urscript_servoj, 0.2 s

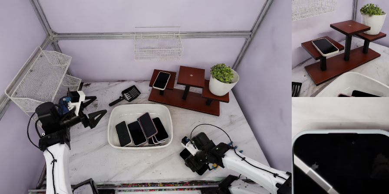R joints 32 62 26 -36 -3 -6, 164 -186 22, 22 21 -95, 63 -78 -3, 75. L joints 23 58 51 -8 75 12, 287 250 340, 60 -80 -7, -80 -60 3, 88. Camera -116 57 878, 64 -1 -77, -2 -100 0
servoj([0.5567, 1.0803, 0.4505, -0.6236, -0.0589, -0.1016]) # right
rq_move(40) # right
servoj([0.4048, 1.0061, 0.8938, -0.1310, 1.3116, 0.2101]) # left
rq_move(2) # left

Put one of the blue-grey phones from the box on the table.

servoj([0.5541, 1.0826, 0.4375, -0.5755, -0.0961, -0.1085]) # right
rq_move(73) # right
rq_move(0) # left
